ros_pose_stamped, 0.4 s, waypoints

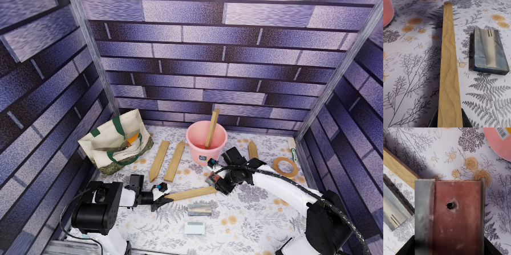R 290 -90 113, 25 31 -92, 79 -62 1, 62. L 258 146 25, 19 -88 -44, -98 -21 0, 18. Camera -115 51 885, 70 -1 -71, -1 -100 1
right_pose: {position: {x: 0.2896, y: -0.0905, z: 0.1135}, orientation: {x: -0.880, y: -0.430, z: -0.186, w: 0.085}}
right_gripper: {position: 0.0620}
left_pose: {position: {x: 0.2578, y: 0.1455, z: 0.0245}, orientation: {x: 0.660, y: -0.535, z: 0.410, w: 0.332}}
left_gripper: {position: 0.0183}

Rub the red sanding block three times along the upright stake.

right_pose: {position: {x: 0.2255, y: -0.1143, z: 0.1003}, orientation: {x: -0.829, y: -0.521, z: -0.176, w: 0.107}}
right_gripper: {position: 0.0426}
left_pose: {position: {x: 0.2538, y: 0.1456, z: 0.0337}, orientation: {x: 0.666, y: -0.531, z: 0.402, w: 0.337}}
left_gripper: {position: 0.0437}
